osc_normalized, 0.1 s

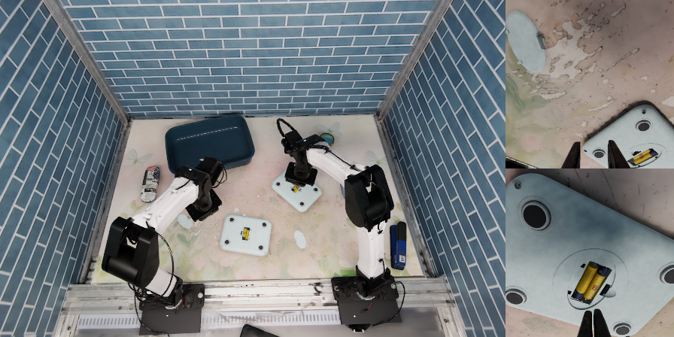R 362 -136 53, -1 0 -100, -38 -92 0, 0. L 245 196 91, 0 1 -100, 55 -84 -1, 19. Camera -112 43 980, 51 -1 -86, -4 -100 -1

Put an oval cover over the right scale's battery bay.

[0.000, 0.000, 0.000, 0.000, 0.000, 0.000, 1.00, 0.030, 0.081, 0.014, 0.002, 0.002, 0.048, 0.57]
